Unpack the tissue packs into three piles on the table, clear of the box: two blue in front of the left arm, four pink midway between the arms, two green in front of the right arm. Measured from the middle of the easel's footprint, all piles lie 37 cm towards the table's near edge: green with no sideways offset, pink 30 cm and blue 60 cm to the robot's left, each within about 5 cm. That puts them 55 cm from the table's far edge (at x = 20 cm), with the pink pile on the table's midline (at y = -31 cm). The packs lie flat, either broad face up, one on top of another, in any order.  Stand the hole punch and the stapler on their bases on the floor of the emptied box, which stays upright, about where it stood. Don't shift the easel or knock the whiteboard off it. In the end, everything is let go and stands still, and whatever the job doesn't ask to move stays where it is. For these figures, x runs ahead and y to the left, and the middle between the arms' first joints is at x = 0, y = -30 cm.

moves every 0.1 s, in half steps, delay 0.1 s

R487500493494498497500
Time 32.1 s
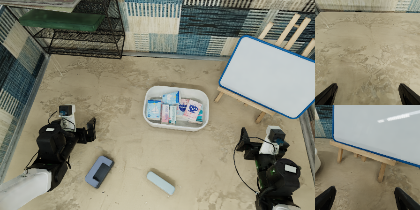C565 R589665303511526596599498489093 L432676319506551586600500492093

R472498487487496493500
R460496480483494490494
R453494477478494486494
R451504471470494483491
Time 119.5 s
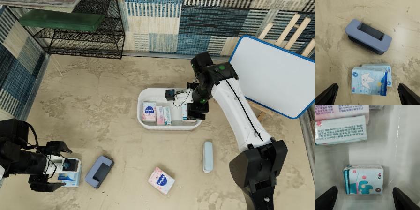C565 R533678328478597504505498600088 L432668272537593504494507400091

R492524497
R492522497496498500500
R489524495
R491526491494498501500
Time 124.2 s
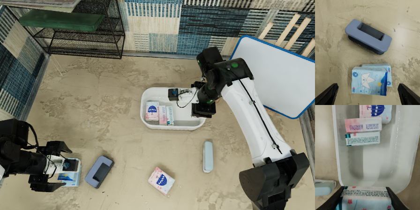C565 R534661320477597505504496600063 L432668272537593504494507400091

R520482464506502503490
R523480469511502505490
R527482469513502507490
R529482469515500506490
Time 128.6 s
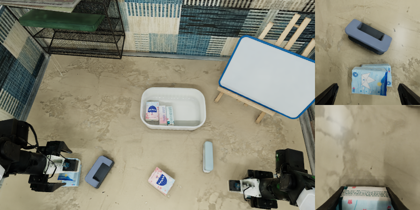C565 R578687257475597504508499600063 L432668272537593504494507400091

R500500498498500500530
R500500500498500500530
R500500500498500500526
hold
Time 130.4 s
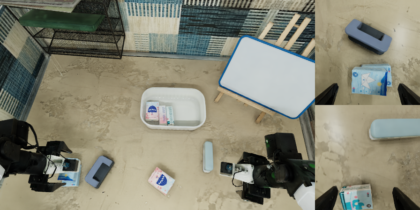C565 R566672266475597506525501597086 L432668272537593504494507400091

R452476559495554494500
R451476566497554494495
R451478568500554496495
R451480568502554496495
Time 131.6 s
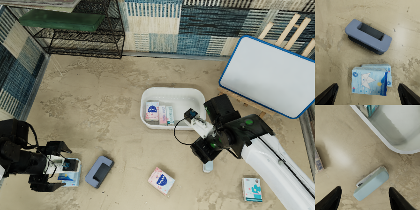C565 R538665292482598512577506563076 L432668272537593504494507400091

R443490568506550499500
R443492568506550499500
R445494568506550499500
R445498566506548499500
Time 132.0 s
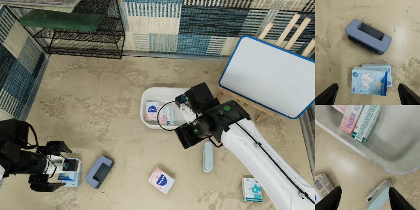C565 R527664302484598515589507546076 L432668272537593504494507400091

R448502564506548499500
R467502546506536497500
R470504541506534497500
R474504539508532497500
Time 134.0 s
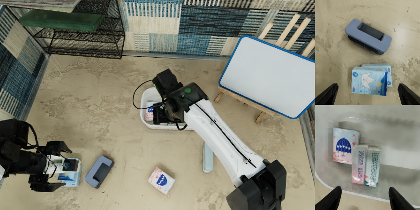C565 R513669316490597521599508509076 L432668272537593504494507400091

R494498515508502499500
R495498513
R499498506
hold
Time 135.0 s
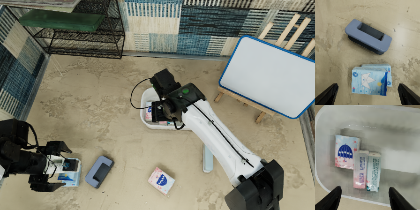C565 R512669318491596525599507508076 L432668272537593504494507400091

hold
R500496500
R500494500
R500494502
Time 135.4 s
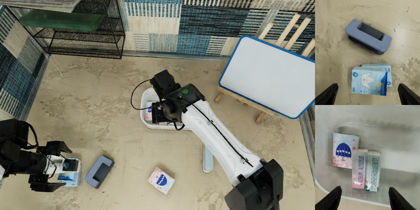C565 R512670318491597524599507508076 L432668272537593504494507400091

R500494500
R500494500
R500494502
R500494500
R500494500
R496512504
R495526509
R495528507
R495534507
R495538507
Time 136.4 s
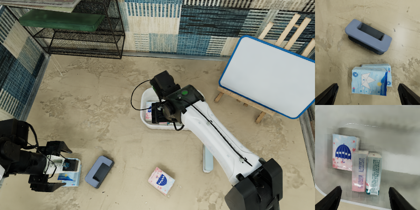C565 R512671319491596525599507509076 L432668272537593504494507400091

R497542506
R497542506
R496540504
R498542504
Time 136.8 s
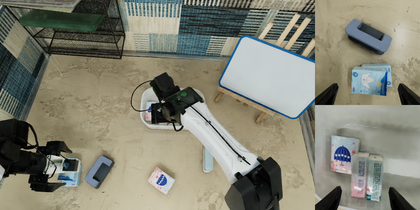C565 R511673320490596526599508509076 L432668272537593504494507400091

R500546504
R500550502494500497500
R500550502494500497500
R502548500494500497500
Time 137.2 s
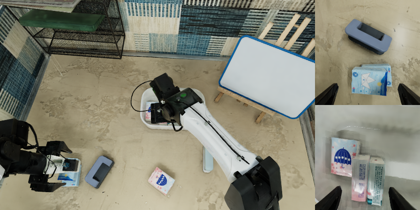C565 R511675320489596527599509509076 L432668272537593504494507400091

R502544500494500497500
R502540500494500497500
R502536500494500497500
R504536498494500497500
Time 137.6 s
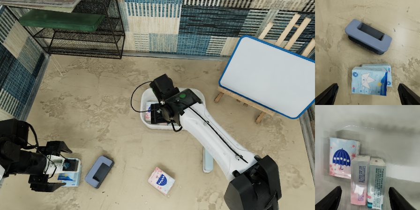C565 R511676320489596527599509509076 L432668272537593504494507400091

R504536498494500497500
R504532498494500497500
R502522498
R502508500
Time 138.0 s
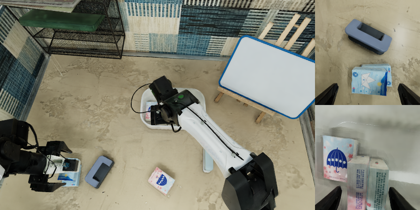C565 R511681320491597524599507509076 L432668272537593504494507400091

hold
R500494500
R500494500
R500494500
R500494500
R500494500
R500494500
R500494500
R500494500
R500494500
R500494500
R500494502
R500494502
R498494502
R498494502
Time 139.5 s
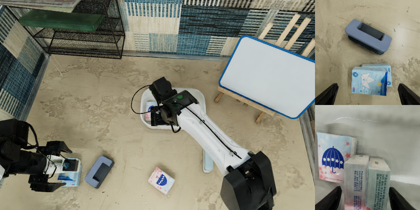C565 R511681319491597523599507509076 L432668272537593504494507400091

R498494502
R498494502502500502464
R498496502502500502464
R498496502502500502481
R498496502
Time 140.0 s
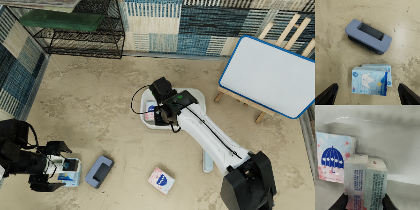C565 R511681319491597523599507509041 L432668272537593504494507400091

R498496502
R498496502
R499490506
R499486508
R498486516
R496486521
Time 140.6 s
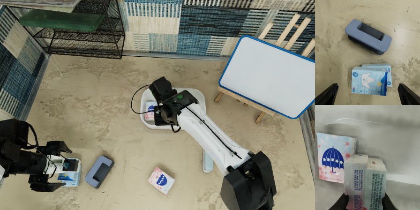C565 R510680320491596524599508509041 L432668272537593504494507400091

R498496522
R501516512494500497500
R505536506489498493500
R506548501487498491500
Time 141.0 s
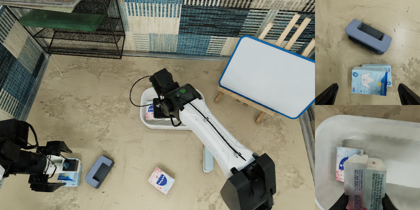C565 R509674325488595529599510509041 L432668272537593504494507400091

R508548501489500493500
R508544499491500493500
R508542497491500495500
R506542495491500495500
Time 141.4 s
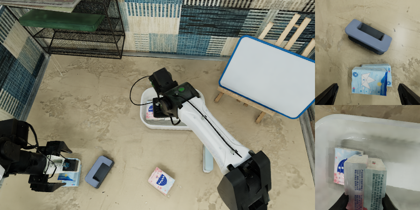C565 R509675325488595527599510510041 L432668272537593504494507400091

R506542495491500495500
R506542495491500495500
R506542495491500495500
R506542495491500495500
R506542495491500495500
R506538495493500495500
R504530496493500495500
R502522496496500496500
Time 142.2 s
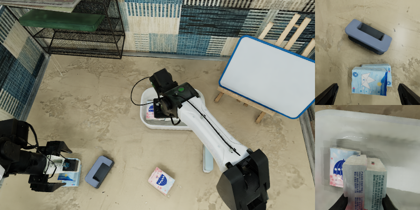C565 R510678326489596526599509509041 L432668272537593504494507400091

R504518496
R505516493
R505514493
R503512494
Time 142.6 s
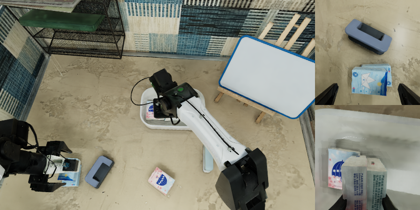C565 R510679326489596526599509509041 L432668272537593504494507400091

R505510493
R505510493
R506508495
R503506494
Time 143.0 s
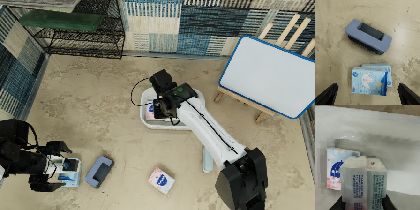C565 R510680326490596525599508509041 L432668272537593504494507400091

R504502496
R504502496
R502496500
R498486502
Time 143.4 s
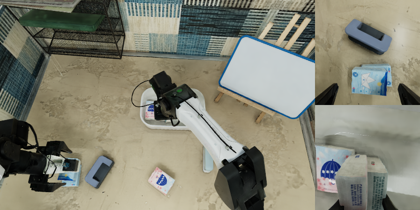C565 R511682325492597523599507509041 L432668272537593504494507400091

R496484502
R496484502
R496484504
R496486504
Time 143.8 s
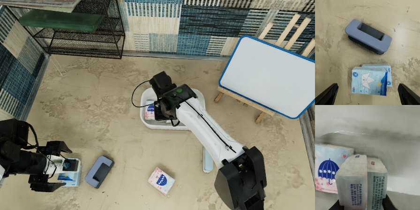C565 R511682325492597523599506509041 L432668272537593504494507400091

R496486504502500504535
R494486505502500504535
R494486505504500504519
R495484507
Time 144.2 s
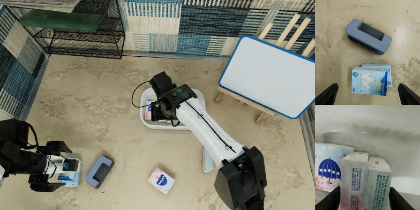C565 R511682324492597522599506509074 L432668272537593504494507400091

R495484509
R497486508
R495474509
R497462506
R496440504
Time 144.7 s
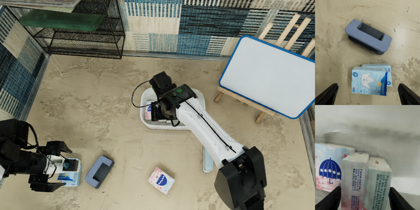C565 R511682325491597523599507509074 L432668272537593504494507400091

R500426502
R502420498500498500500
R507426491498494498500
R511458487494478497500
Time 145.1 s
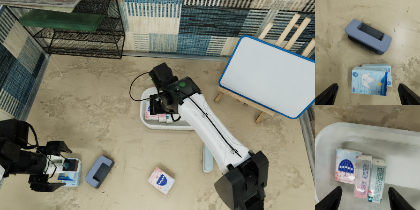C565 R509666328487595529599510510075 L432668272537593504494507400091

R516504480489462491500
R518530480487452489506
R519530486491446491506
R515528488493442495507
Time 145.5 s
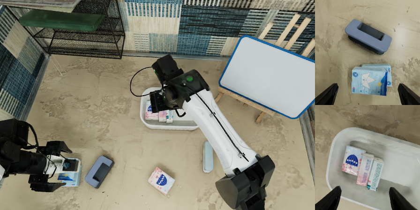C565 R511663327484595526596508528080 L432668272537593504494507400091

R511522489496440496500
R505510493500440500505
R504502496504440502500
R504502496504438504500
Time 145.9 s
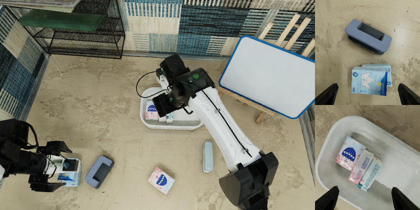C565 R513666326479596520585507552086 L432668272537593504494507400091

R504502496507438505500
R504498496509438507506
R504498496509440507506
R502488496513440509505
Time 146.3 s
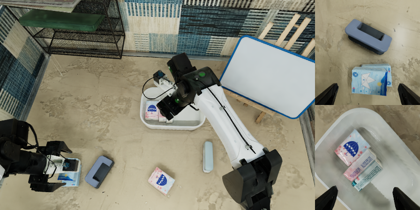C565 R515668326474595515570508571090 L432668272537593504494507400091

R500482498515440510500
R500484496515440510500
R500482496515440512500
R500484496517440512500
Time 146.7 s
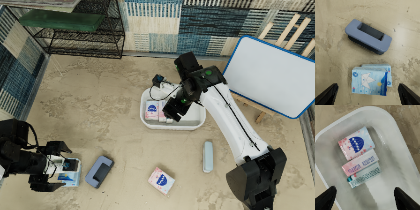C565 R517668327467594512545504589092 L432668272537593504494507400091

R499486494517440512500
R499488494517440512500
R499488492518440514500
R499490492518440514500
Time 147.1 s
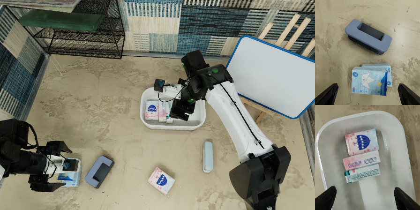C565 R518667327460591510519498598092 L432668272537593504494507400091

R499492492520442514500
R497496490513458513500
R493498489505472510500
R491496487501484508500
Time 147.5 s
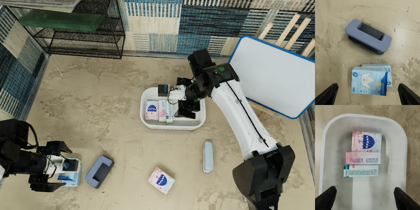C565 R519667328455589508500491600092 L432668272537593504494507400091

R491494489499490506500
R493494491499494506500
R493494491496496504500
R495496490
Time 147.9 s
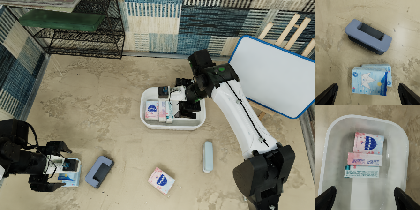C565 R519667327453588507495489599092 L432668272537593504494507400091

R497496492
R498498496
hold
hold
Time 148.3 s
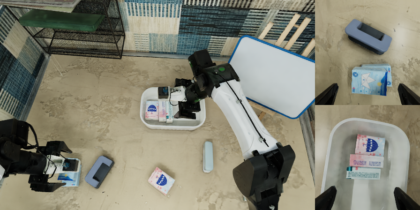C565 R518666327451587506495490599092 L432668272537593504494507400091

hold
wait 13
R502508498490506505500
R502514498483510508500
R501522494473514513500
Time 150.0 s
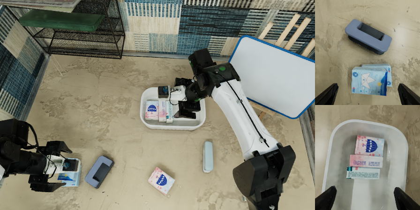C565 R518665327450587506496491599092 L432668272537593504494507400091

R503530492465518514500
R494548485469512509500
R486554483474508505500
R482546484482504504500
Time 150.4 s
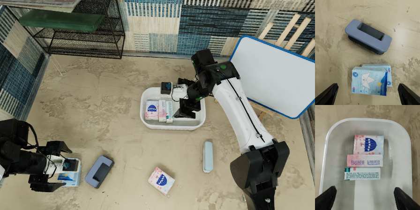C565 R519670328447585500503502600092 L432668272537593504494507400091

R480546484486502501500
R478548486488500501500
R477550488490498501500
R477548488492498501500
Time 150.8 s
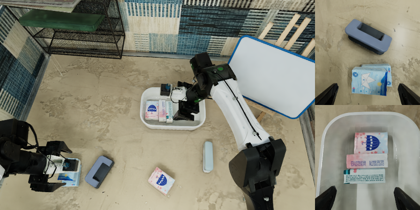C565 R518674327447585498504505600092 L432668272537593504494507400091

R478544486492498501500
R479540488492500501500
R479534490494500503500
R481536490494500503500
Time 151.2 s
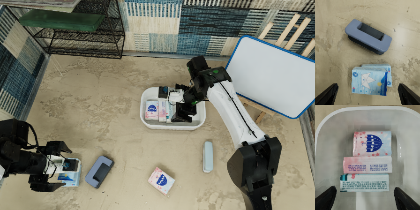C565 R517677327447585497504506600092 L432668272537593504494507400091

R483538488494498501500
R483528490
R483520490
R487520487494498501500
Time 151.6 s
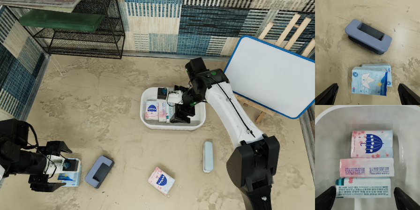C565 R516680327447585497504506600092 L432668272537593504494507400091

R489522487494500501500
R489522487494500501500
R491520487492500501500
R489510491
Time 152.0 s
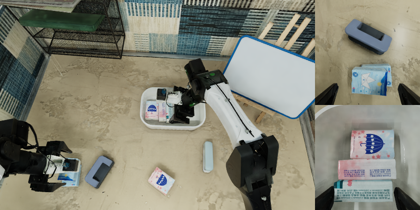C565 R515681326447585496504508600092 L432668272537593504494507400091

R493506495
R496502498
hold
R498496502
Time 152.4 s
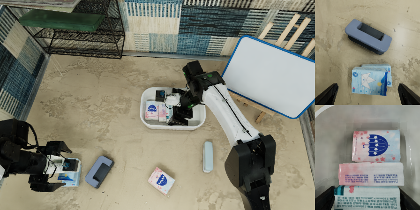C565 R514683325447584494504509599092 L432668272537593504494507400091

R498496502
R500496502
R500496502
R500496502
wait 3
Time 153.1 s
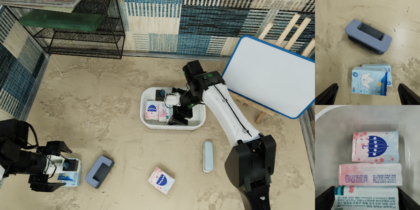C565 R514682326446584494504509600092 L432668272537593504494507400091

hold
hold
R500500500500500500460
R500500500500500500460
R500500500500500500460
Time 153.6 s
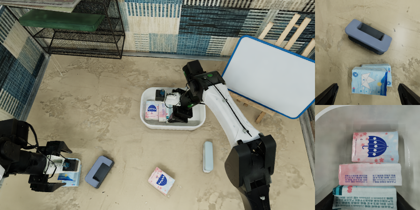C565 R514682326446584495504509600064 L432668272537593504494507400091

R500500500500500500460
R500500500500500500460
R500500500502500500460
R506490497
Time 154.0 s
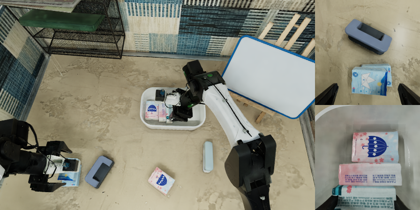C565 R514682325446584494504509600064 L432668272537593504494507400091

R509478493
R517458488
R523436486
R532406479
R540376476
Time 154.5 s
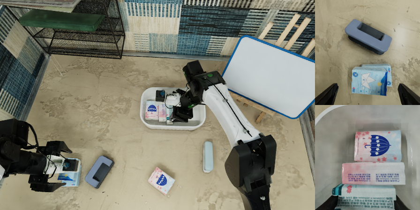C565 R515681323447585492504512599064 L432668272537593504494507400091

R547366473508498497490
R553366468509498491490
R561398453506498479490
R568430441505498469490
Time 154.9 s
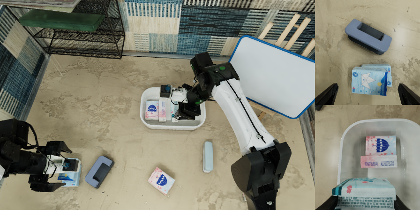C565 R520665320449586494504509600064 L432668272537593504494507400091

R577456434504498461490
R581472433506498457490
R582478437507498455490
R582482437509498453490
